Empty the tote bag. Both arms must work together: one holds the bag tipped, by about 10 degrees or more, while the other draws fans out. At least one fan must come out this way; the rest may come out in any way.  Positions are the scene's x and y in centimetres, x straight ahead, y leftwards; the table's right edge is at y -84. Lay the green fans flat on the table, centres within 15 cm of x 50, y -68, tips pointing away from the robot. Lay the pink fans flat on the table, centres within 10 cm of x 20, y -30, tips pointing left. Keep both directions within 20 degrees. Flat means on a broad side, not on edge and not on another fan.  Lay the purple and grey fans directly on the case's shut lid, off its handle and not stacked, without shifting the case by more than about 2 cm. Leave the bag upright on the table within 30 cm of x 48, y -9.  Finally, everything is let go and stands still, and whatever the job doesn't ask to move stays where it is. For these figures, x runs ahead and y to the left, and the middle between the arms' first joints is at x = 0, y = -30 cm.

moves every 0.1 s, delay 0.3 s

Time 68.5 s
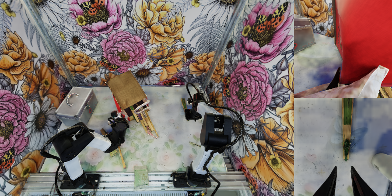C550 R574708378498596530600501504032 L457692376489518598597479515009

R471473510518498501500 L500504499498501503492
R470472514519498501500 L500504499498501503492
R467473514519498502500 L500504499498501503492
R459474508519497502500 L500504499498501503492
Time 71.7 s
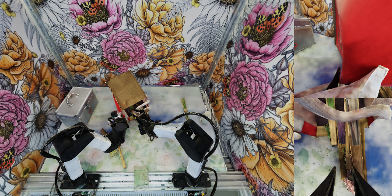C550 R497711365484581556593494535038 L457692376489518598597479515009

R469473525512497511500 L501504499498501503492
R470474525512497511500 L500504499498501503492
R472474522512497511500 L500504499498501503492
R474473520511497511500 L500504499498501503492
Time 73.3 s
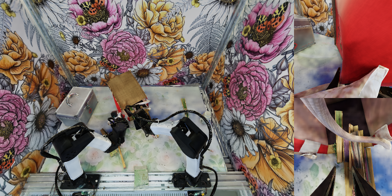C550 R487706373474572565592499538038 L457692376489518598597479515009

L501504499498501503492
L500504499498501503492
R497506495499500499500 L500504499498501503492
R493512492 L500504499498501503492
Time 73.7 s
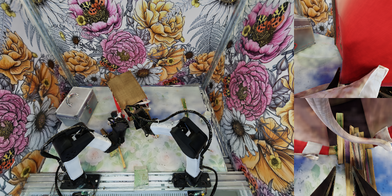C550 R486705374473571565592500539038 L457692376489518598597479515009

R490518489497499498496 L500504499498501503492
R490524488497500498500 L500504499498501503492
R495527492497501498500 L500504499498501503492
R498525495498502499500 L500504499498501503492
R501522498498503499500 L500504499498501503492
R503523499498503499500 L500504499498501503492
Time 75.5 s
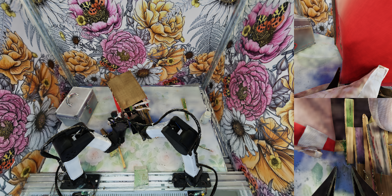C550 R481715371470572563591501542034 L457692376489518598597479515009

R507511501498501498500 L501504499498501503492
R505512504498501498500 L500504499498501503492
R503512508498501498500 L500504499498501503492
R501511510498501498500 L500504499498501503492
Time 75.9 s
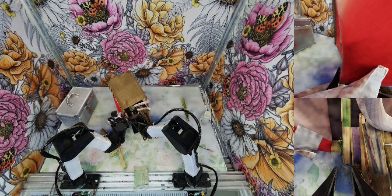C550 R482716372471572563591501541034 L457692376489518598597479515009

R500509512498501498500 L500504499498501503492
R501508510498501498500 L500504499498501503492
R502510508498500497500 L500504499498501503492
R503512506497500496500 L500504499498501503492
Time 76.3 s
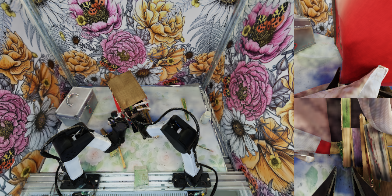C550 R481716374471572563591501541034 L457692376489518598597479515009

R503514505496500496500 L500504499498501503492
R503513505496501496500 L500504499498501503492
R505513503497501496500 L500504499498501503492
R506513500497501496500 L500504499498501503492
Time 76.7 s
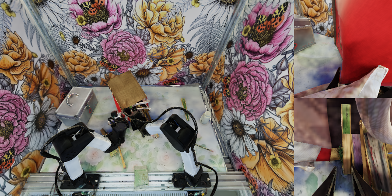C550 R480715377470571564591501541034 L457692376489518598597479515009

R507514499497501496500 L500504499498501503492
R508514499497501496500 L500504499498501503492
R508513499497501497500 L500504499498501503492
R507513499497501497500 L500504499498501503492
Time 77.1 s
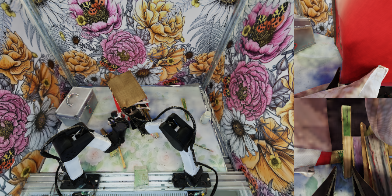C550 R479715379470571564591501541034 L457692376489518598597479515009

R507512498497501497500 L500504499498501503492
R506510498497501497500 L500504499498501503492
R506508498497501497500 L500504499498501503492
R505508498498501498500 L500504499498501503492
R505508498498501498500 L500504499498501503492
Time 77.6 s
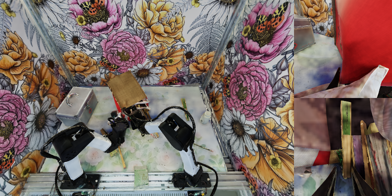C550 R479716379471572563591501541034 L457692376489518598597479515009

R505508498 L500504499498501503492
R505508498 L500504499498501503492
R503502499 L500504499498501503492
R500497499 L500504499498501503492
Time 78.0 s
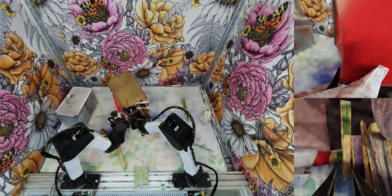C550 R480717379472572563591500541034 L457692376489518598597479515009

R500497499 L500504499498501503492
R500497499 L500504499498501503492
R500497499 L500504499498501503492
R501498499 L500504499498501503492
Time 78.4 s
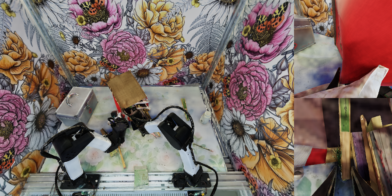C550 R481719378473574562591500541034 L457692376489518598597479515009

R501498499 L500504499498501503492
R501498499 L500504499498501503492
R501498499500500500495 L500504499498501503492
R501498499500500500495 L500504499498501503492
R501498499500500500492 L500504499498501503492
R501498499500500500492 L500504499498501503492
R501498499500500500492 L500504499498501503492
R500498500500500500492 L500504499498501503492
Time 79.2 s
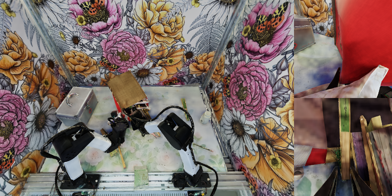C550 R481719378473574562591500541029 L457692376489518598597479515009

R500498500500500500492 L500504499498501503492
R500498500500500500492 L500504499498501503492
R500498500500500500495 L500504499498501503492
R500498500500500500495 L500504499498501503492
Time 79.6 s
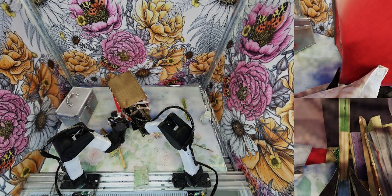C550 R481719378473574562591500540020 L457692376489518598597479515009

R500498500500500500506 L500504499498501503492
R499498500 L500504499498501503492
R499498501 L500504499498501503492
R499498501 L500504499498501503492
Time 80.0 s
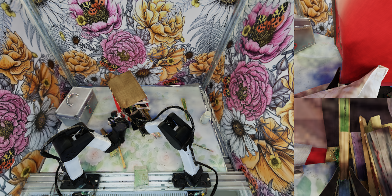C550 R481719378473574562591500540019 L457692376489518598597479515009

R499498501 L500504499498501503492
R499498501 L500504499498501503492
R499498501 L500504499498501503492
R499498501 L500504499498501503492
R498498501 L500504499498501503492
R498498501 L500504499498501503492
R499498501 L500504499498501503492
R498498501 L500504498498501503492
R499498501 L501504498498501503492
R498498501 L500504499498501503492
R499498501 L500504499498501503492
R499499501 L500504499498501503492
R499499501 L500504499498501503492
R499499501 L500504499498501503492
R499499501 L500504499498500503492
R499499501 L500504499498501503492
R499498501 L500504499498501503492
R499499501 L500504499498501503492
R499499501 L500504499498501503492
R499498501 L500504499498501503492
R499499501 L500504499498501503492
R503494491 L500504499498501503492
R506490482 L500504499498501503492
R512487470 L500504499498501503492
R514486464 L500504499498501503492
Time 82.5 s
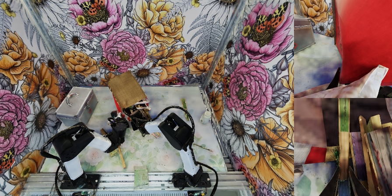C550 R481719378473574562591499540019 L457692376489518598597479515009

R515489460 L500504499498501503492
R515493459 L500504499498501503492
R512496469 L500504499498501503492
R512496470 L500504499498501503492
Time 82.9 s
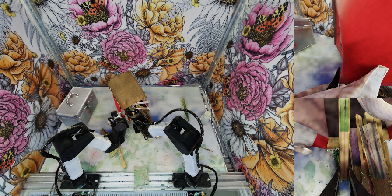C550 R486715369473575561591499541019 L457692376489518598597479515009

R513495469502502501500 L500504499498501503492
R512496472 L500504499498501503492
R512495470 L500504499498501503492
R514495468502502501500 L500504499498501503492
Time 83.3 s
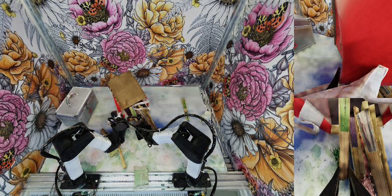C550 R491714358473575561591499541019 L457692376489518598597479515009

R514497471 L500504499498501503492
R515493470 L500504499498501503492
R516488471501503501500 L500504499498501503492
R516489473501503500500 L500504499498501503492
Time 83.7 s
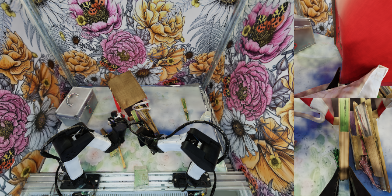C550 R494712347472574561591499542019 L457692376489518598597479515009

R522487474500504499500 L500504499498501503492
R528488475500505498500 L500504499498501503492
R529492477499505497500 L500504499498501503492
R536493484499506496500 L500504499498501503492
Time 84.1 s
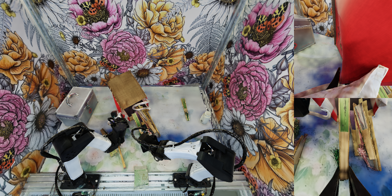C550 R497707338470573562590501543019 L457692376489518598597479515009

R543496492498507495500 L500504499498501503492
R550496495498507495500 L500504499498501503492
R538500497498506495500 L500504499498501503492
R535503504497505495500 L500504499498501503492
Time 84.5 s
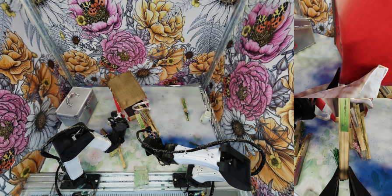C550 R504700332470572563592503540019 L457692376489518598597479515009

R536506510496504494500 L500504498498501503492
R541505515496504495500 L500504498498501503492
R536504519497502496500 L500504499498501503492
R528507522496499496500 L500504499498500503492
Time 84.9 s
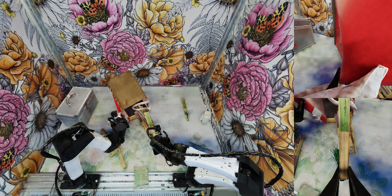C550 R516697333476573565595502532019 L457692376489518598597479515009

R524510525496498496500 L500504499498500503492
R511507517497495498500 L500504499498501503492
R507503520499495500500 L500504499498500503492
R508499526500496501500 L500504499498500503492
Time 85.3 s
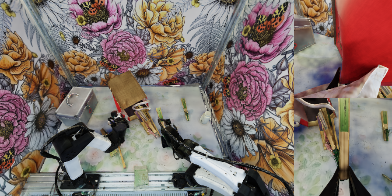C550 R531697341486575565598500521019 L457692376489518598597479515009

R515498535501498501500 L500504499498500503492
R507494529502497502500 L500504499498500503492
R504490531504496503500 L500504499498500503492
R507490535504496503500 L500504499498500503492
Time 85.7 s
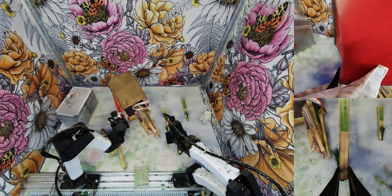C550 R539700347491579561599498517019 L457692376489518598597479515009

R515492541503499502500 L500504499498500503492
R509492533504498502500 L500504499498500503492
R507491533504497502500 L500504499498501503492
R510492535504497502500 L500504499498500503492
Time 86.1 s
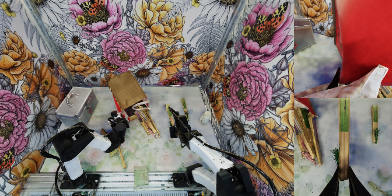C550 R546700355493580559599499513019 L457692376489518598597479515009

R517493542503499502500 L500504499498500503492
R511493533504499501500 L500504499498500503492
R510495533504498501500 L500504499498500503492
R512497535504499501500 L500504499498500503492
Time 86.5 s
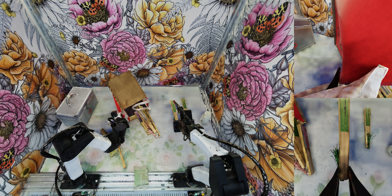C550 R553700363495581559600499509019 L457692376489518598597479515009

R517500542503500502500 L500504499498500503492
R512499534503500501500 L500504499498500503492
R505503531504499501500 L500504499498501503492
R500508528503498501500 L500504499498500503492
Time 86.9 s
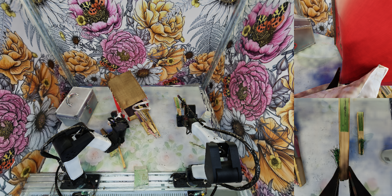C550 R560700371498581558600499505019 L457692376489518598597479515009

R500513528503499501500 L500504499498500503492
R499509523503499502500 L500504499498501503492
R499505521504499501500 L500504499498500503492
R499503522505500501500 L500504499498500503492
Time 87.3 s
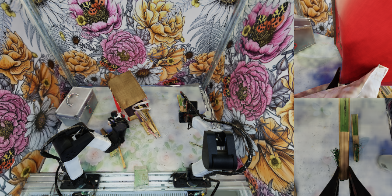C550 R564703378500582558600499502019 L457692376489518598597479515009

R498504522505500501500 L500504499498500503492
R499506520504500501500 L500504499498501503492
R499505518503500501500 L500504499498500503492
R499504518503500501500 L500504499498500503492
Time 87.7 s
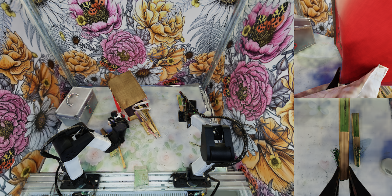C550 R564706381500582557600499502019 L457692376489518598597479515009

R499504518503501501500 L500504499498501503492
R500505517503501501500 L500504499498500503492
R499504514503501502500 L500504499498500503492
R499502512503500502500 L500504499498500503492
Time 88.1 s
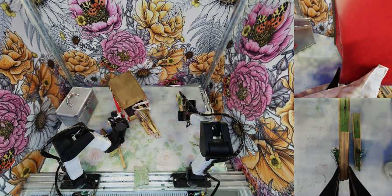C550 R565708384500582557600499502019 L457692376489518598597479515009

R499500511504500502500 L500504499498501503492
R499500511503500501500 L500504499498500503492
R498501510503500501500 L500504499498500503492
R498501509 L500504499498500503492
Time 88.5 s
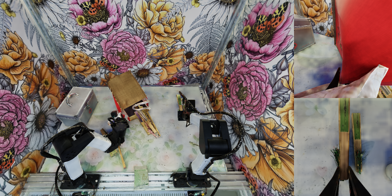C550 R565709385500582557600499501019 L457692376489518598597479515009

R498501508 L500504499498501503492
R498499506 L500504499498500503492
R498498504 L500504499498500503492
R498499502 L500504499498501503492
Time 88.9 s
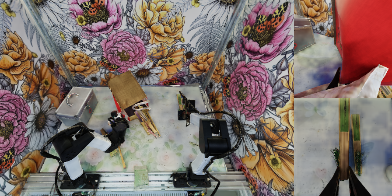C550 R565710386501581558600499500019 L457692376489518598597479515009

L500504499498500503492
L500504499498500503492
L500504499498500503492
L500504499498500503492
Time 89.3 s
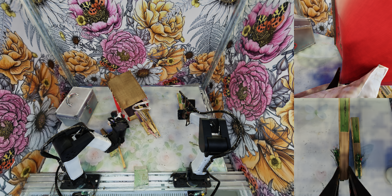C550 R565709388501580560600499500019 L457692376489518598597479515009

L500504499499500503492
R500513499 L501502498501500504492
R500526499 L501500497503500506492
R500528498 L502497497506499508492
R499526495 L501495495507499509492
R499514496 L499494495508498510492
R500505498 L497492496508497510492
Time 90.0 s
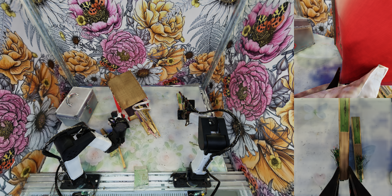C550 R565713389500580560600499500019 L457692376489516598597479514009

R500503497501500500514 L494492501509496510492
R500504495499500500509 L490491507508494509492
R499506493 L486491514507493508492
R500507492 L483491520505493508492
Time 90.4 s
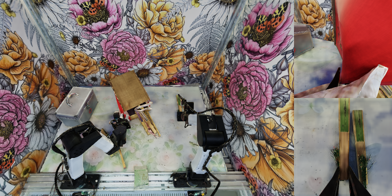C550 R565716389500580560600499500021 L460691376491509599598484511009

R500494492 L479491525505492508492
R500480494 L476493526504491507492
R499464495 L476494523504488506492
R497448498 L475494521503485506492
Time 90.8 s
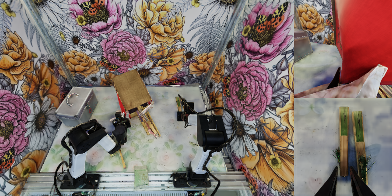C550 R565717389500580561600499500029 L460690380491503600599490509009

R498451501 L478494514502486505492
R489459491502497500500 L477495509502484504492
R479471479499494500500 L477495506501483503492
R471473472499492500500 L475495506502481502492
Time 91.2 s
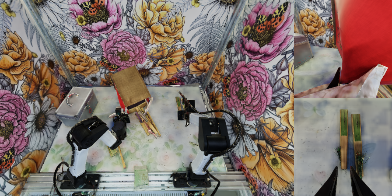C550 R565709388500580560600500500029 L458689387488499599599494512009

R467476468499491500500 L474494504501480502492
R467480465499491500500 L473492502501479501492
R468485464499491500500 L472491500501478501492
R468491463499492500500 L473489498501477501492
